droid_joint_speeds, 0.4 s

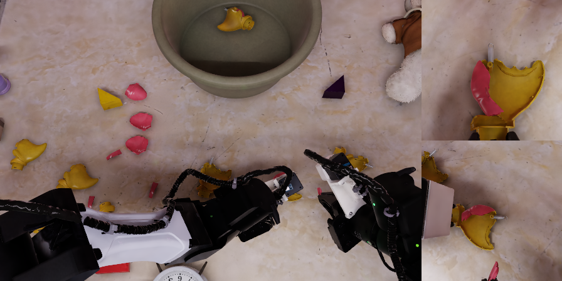R joints 30 43 19 -21 -7 -3, 202 -163 96, 54 46 -71, 61 -79 -5, 4. L joints -64 105 47 10 -17 7, 228 -59 32, 52 -45 -73, -82 -50 -27, 22. Camera -7 -1 850, 39 4 -92, 2 -100 -4

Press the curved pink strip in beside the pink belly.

[0.09, 0.82, 0.01, 0.68, 0.05, 0.05, 1.00, 0.00, 0.00, 0.00, 0.00, 0.00, 0.00, 0.83]
